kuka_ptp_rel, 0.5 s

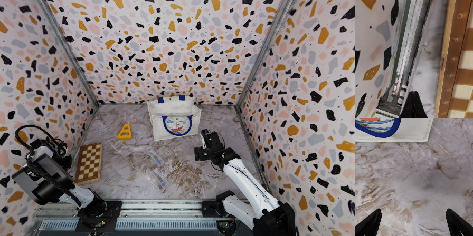R joints 22 57 44 -43 5 9, 251 -220 150, 56 12 -82, 20 -98 0, 88. L joints 50 88 54 -45 -3 35, 184 533 64, 11 18 -98, 28 -95 -14, 0. Camera -148 -63 884, 65 -1 -76, 0 -100 2

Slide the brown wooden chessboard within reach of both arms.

R: GRIP(88.1)
L: PTP_REL {A1 -1.20, A2 0.62, A3 -0.66, A4 1.45, A5 0.14, A6 -0.76}
